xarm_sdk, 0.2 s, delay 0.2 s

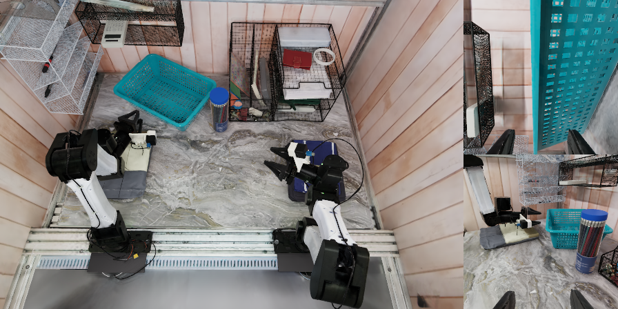R 222 -182 204, 45 89 0, 89 -45 -1, 46. L 436 293 101, 93 -35 -7, -7 2 -100, 44. Camera -169 -47 950, 47 -1 -88, 0 -100 2
right.set_servo_cartesian([221.6, -182.4, 203.6, -106.2, -89.4, -10.4])
right.set_gripper_position(452)
left.set_servo_cartesian([436.2, 293.4, 101.4, -94.2, -0.1, -110.4])
left.set_gripper_position(434)

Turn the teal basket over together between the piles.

right.set_gripper_position(453)
left.set_servo_cartesian([464.5, 281.8, 101.9, -92.2, -0.6, -111.5])
left.set_gripper_position(446)
